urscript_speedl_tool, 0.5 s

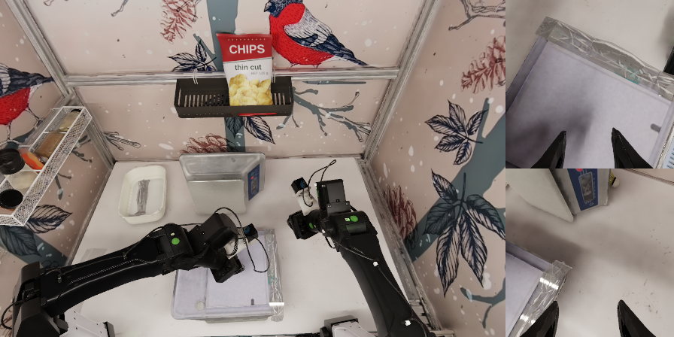R 126 682 418, -34 77 54, 88 5 48, 54. L -51 717 305, 45 86 23, 49 -2 -87, 41. Camera 900, -1 74 67, 100 1 0

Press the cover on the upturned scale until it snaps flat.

speedl(in_tool([0.000, 0.000, 0.000, 0.00, 0.00, 0.00]), a=5) # right
rq_move(102) # right
speedl(in_tool([0.001, 0.000, 0.000, 0.01, 0.01, -0.01]), a=5) # left
rq_move(137) # left
